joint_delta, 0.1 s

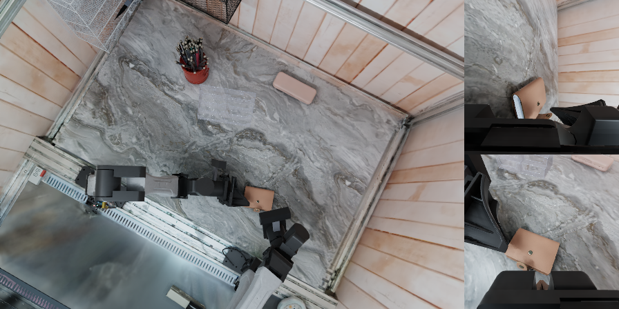R joints -12 45 22 -36 -34 -42, 185 -273 46, 53 46 -71, 64 -77 -1, 0. L joints -63 119 48 51 2 -79, 189 -171 46, 39 -85 -35, -2 -38 92, 50. Camera 188 -124 1182, 12 6 -99, 47 -88 0

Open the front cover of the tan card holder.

L493507464623447427501
